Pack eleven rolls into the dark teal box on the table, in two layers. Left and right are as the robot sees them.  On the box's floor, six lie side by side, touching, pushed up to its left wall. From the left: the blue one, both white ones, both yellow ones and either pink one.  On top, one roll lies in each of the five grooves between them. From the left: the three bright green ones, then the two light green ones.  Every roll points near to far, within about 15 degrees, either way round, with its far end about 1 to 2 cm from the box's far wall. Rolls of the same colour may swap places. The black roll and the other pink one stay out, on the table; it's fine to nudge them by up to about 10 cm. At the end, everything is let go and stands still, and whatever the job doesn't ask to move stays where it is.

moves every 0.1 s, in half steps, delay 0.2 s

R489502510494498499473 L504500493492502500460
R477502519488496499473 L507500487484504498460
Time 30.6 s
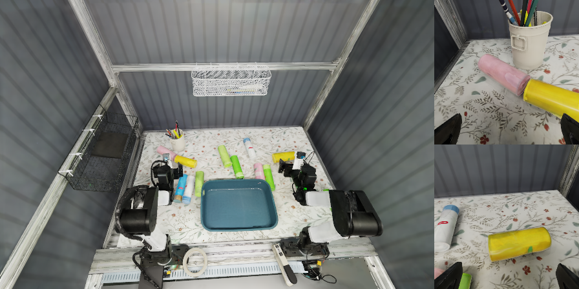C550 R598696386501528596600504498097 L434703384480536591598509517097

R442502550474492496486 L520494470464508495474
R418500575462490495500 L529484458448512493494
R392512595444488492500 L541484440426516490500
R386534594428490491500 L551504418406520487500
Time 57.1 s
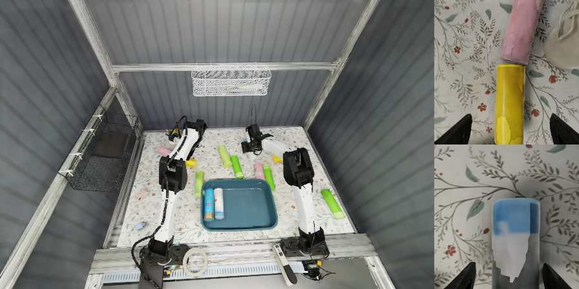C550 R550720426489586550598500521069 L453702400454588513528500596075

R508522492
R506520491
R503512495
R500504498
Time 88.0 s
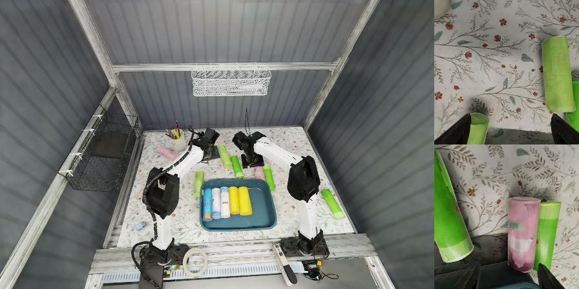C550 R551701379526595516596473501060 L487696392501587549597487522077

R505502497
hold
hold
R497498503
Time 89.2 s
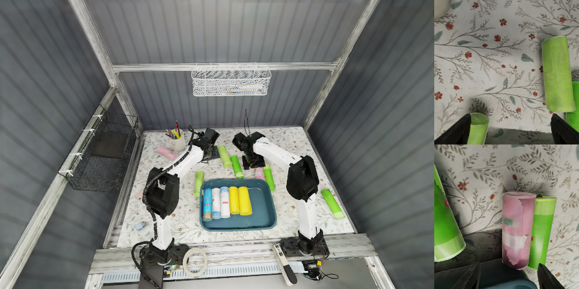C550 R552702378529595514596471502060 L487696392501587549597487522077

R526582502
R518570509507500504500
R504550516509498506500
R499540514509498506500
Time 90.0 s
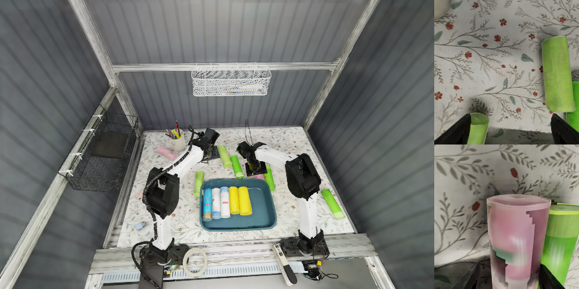C550 R558719378530594514595470502060 L487696392501587549597487522077

R497518497
R497518495
R498518493
R499514494
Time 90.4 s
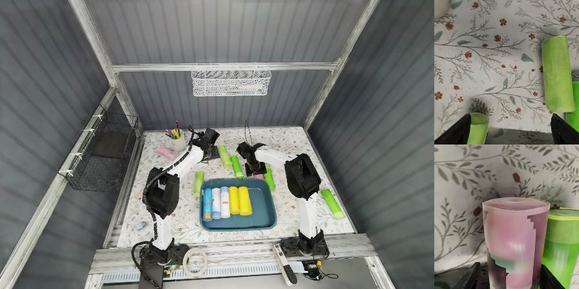C550 R558720379529594515595470501060 L487696392501587549597487522077

R497508495
R497502497
R497500497
hold
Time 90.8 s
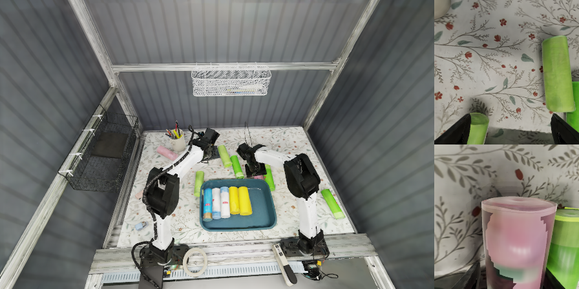C550 R558722378529595514595470502060 L487696392501587549597487522077

hold
hold
hold
hold
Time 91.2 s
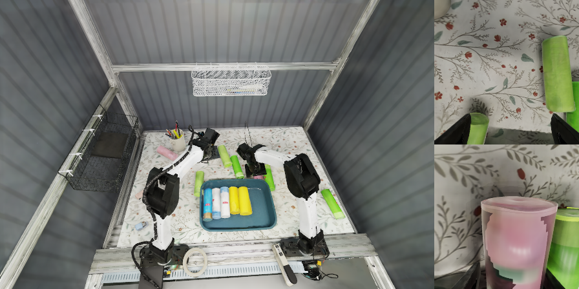C550 R558722378529595514596471502060 L487696392501587549597487522077

R500500498500500500460
R500500498500500500460
R502500499500500500460
R502498499500500500460
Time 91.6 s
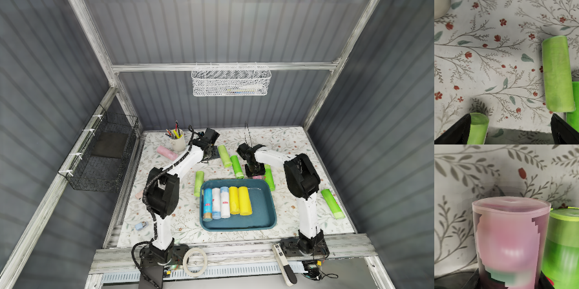C550 R558722378528595514596471502044 L487696392501587549597487522077

R502498499500500500460
R502496500500500500460
R502486507
R504476516
R505444528
R506416543
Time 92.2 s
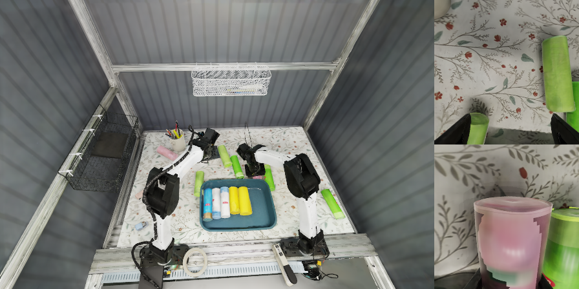C550 R558722378528595513596471502044 L487696392501587549597487522077

R504398536
R506398516
R503422495495500497490
R499440489494500499490
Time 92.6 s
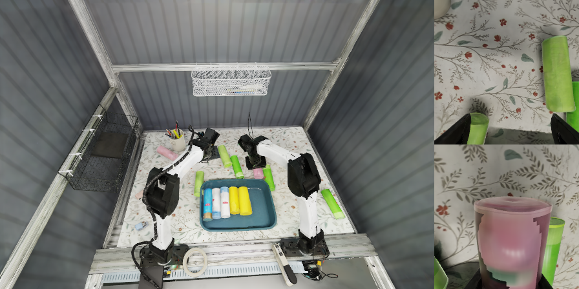C550 R557709385526595516596473501044 L487696392501587549597487522077

R475440475496498509490
R455436464498498518490
R455436423499498529490
R455428388505498538490
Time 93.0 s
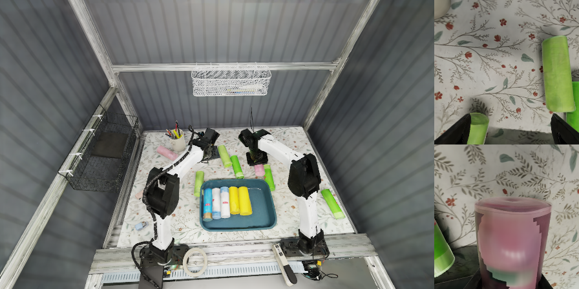C550 R556703382525596511597475503044 L487696392501587549597487522077

R474432354507500545490
R483440352511502548490
R483468366510502550490
R478488379509502548490
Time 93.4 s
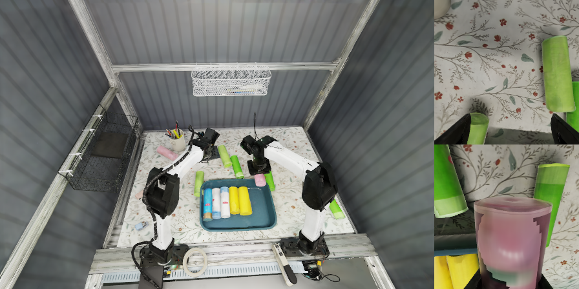C550 R554696358510599509599490506044 L487696392501587549597487522077

R475522418509504539490
R472544448509504531490
R468576488511504523490
R466596512512504517490
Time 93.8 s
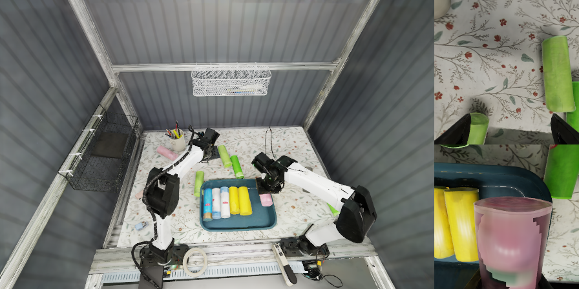C550 R556701338495600507600504506044 L487696392501587549597487522077

R465582526514504518490
R461566534515502516490
R458540535515502516490
R461526534515502514490
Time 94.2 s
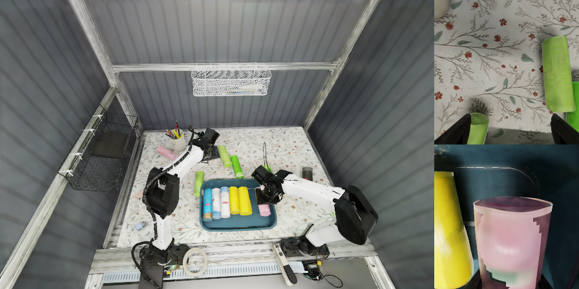C550 R556717335493600506600506505044 L487696392501587549597487522077

R467510527514502512490
R474500520510502511490
R480496516506502508490
R485496513505502505490
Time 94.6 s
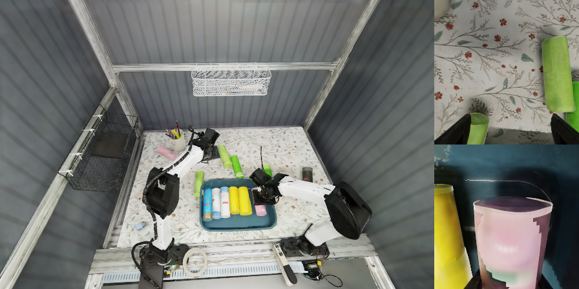C550 R553721338490599510599510505044 L487696392501587549597487522077

R487496511505502505490
R487494511505502505490
R487494509505502505490
R490496506
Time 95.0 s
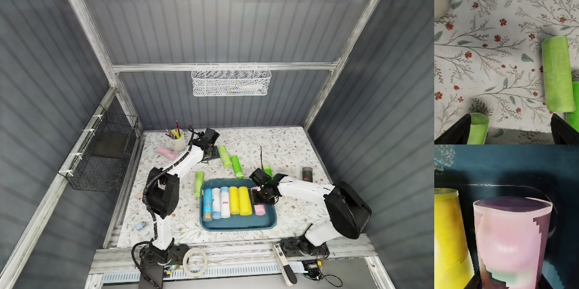C550 R553721339489599511599511505044 L487696392501587549597487522077

R493496504
R496496501
hold
hold
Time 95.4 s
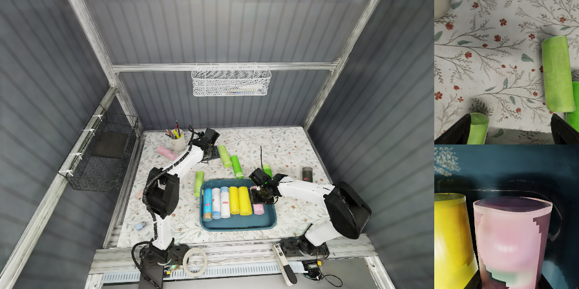C550 R551721339488598512599512504044 L487696392501587549597487522077

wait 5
R500498502500498500514
R500498502500498500514
R500498502500498500513
hold
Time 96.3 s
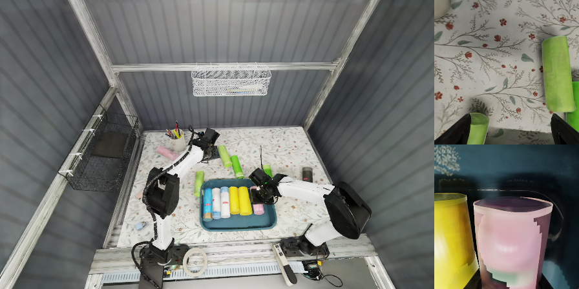C550 R551721339487598512599512504056 L487696392501587549597487522077

hold
hold
R500482502
R500468502
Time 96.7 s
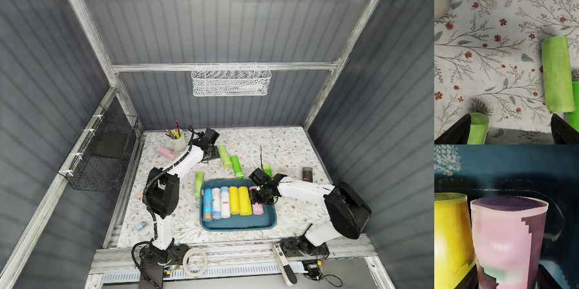C550 R551721339487598512599512504056 L487696392501587549597487522077

R501430502507500498500
R507404498514502493500
R534412496524502485500
R565438495530506479500
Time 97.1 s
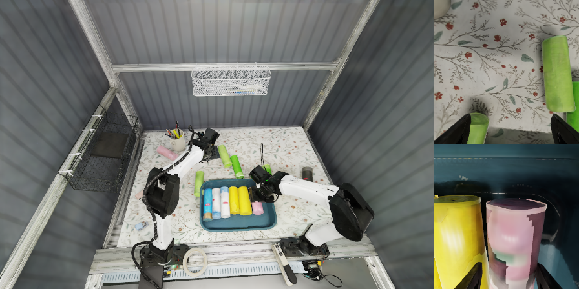C550 R550712341485598516599514506056 L487696392501587549597487522077

R583480496525508475500
R581508495518508476500
R560520498509506480460
R539518499506504485460
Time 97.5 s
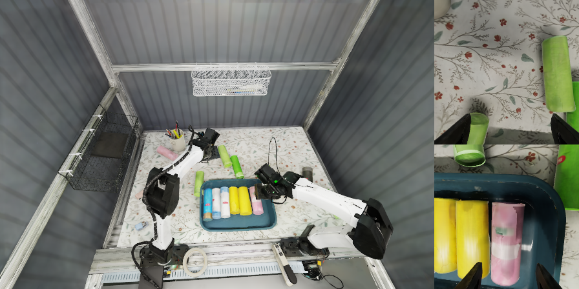C550 R556702340490595531599508507056 L487696392501587549597487522077

R524512504505504489463
R518512502502502492483
R516510502502502492500
R516510502501502494500
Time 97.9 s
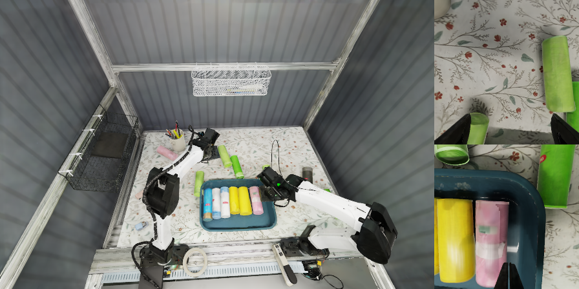C550 R559703340494594532600505507000 L487696392501587549597487522077

R514508501501502494500
R508506502
hold
hold
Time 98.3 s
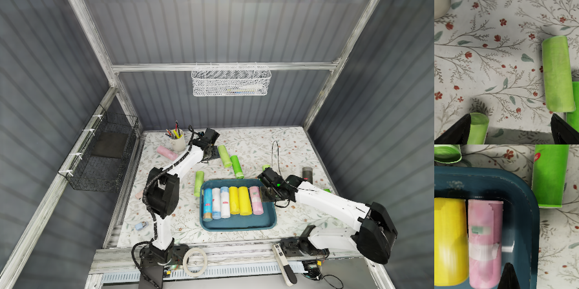C550 R561704340497595533600502506000 L487696392501587549597487522077

hold
hold
hold
R500512500 L510504509
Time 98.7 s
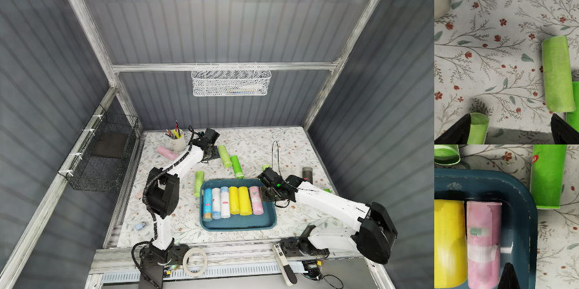C550 R561704340497594533600501506000 L487696392501587549597487522077

R500526500 L520506519502498499500
R500546500 L551510545503496497500
R498562501 L578514567505494495500
R495568505 L602516581506494493500
R492568508 L603520577504492493500
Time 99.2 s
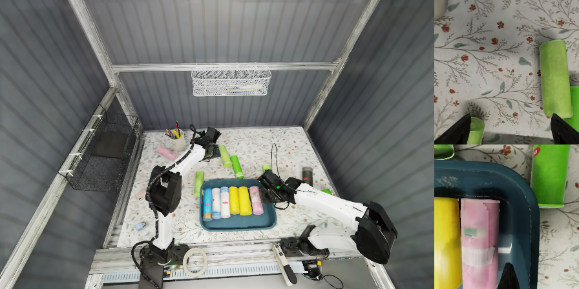C550 R562710339497595533600501506000 L492697398501587550596486523077

R483546512 L575518555501490494500
R474530514505502505500 L549514537500490498500
R471514507 L518512511498492500500
R468508504 L505506503
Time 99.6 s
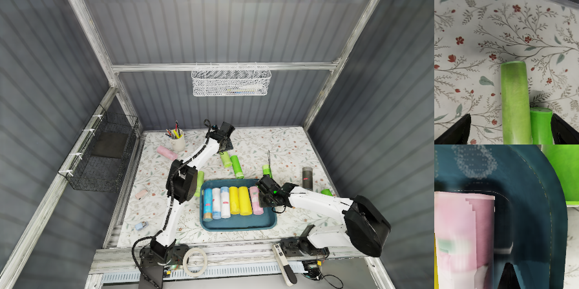C550 R561719340497595532600501506000 L507699410503585553595481524077

R465502502 L500506498
R464498504 L502506499
R471492507 L504504501
R477492509 L504504501
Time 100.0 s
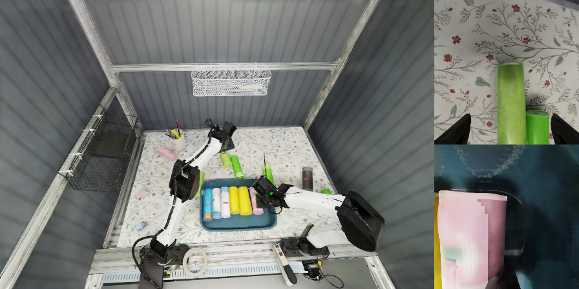C550 R558721339498595532600500506000 L507700410502585552595481526077

R486494507 L504504501
R486494507 L504504501
R486494507 L504504501
R486494507 L504502501
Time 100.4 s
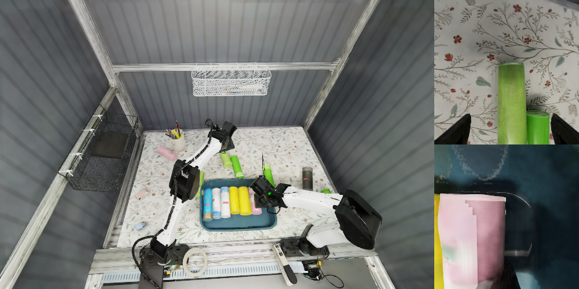C550 R557721339498594533600501505000 L507700410502585552595482527077

R489496503
R491496502
R494498501
R494498501
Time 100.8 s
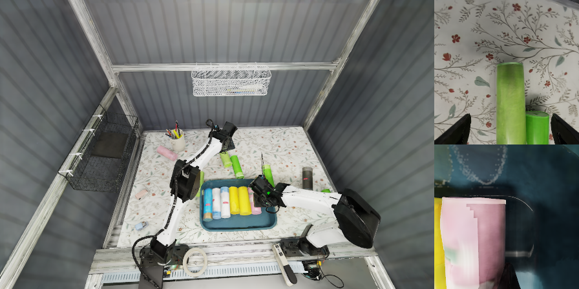C550 R556720340498594534600501504000 L507700410502585552595482527077

R496500499
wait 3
R502488499 L501512502
R508476500 L503526505
R513438499 L509562513
R515404499 L514598518500498500500
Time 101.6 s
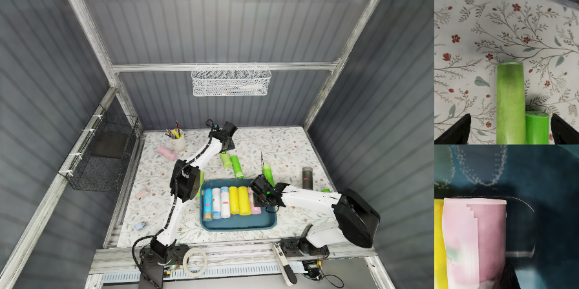C550 R556720340498594533600501504000 L508700410502585552595482527077

R519376507490498500500 L517612516
R533376508477500494500 L515604514
R557420528464500489540 L515572514
R572464540454496485540 L513544515505498497500
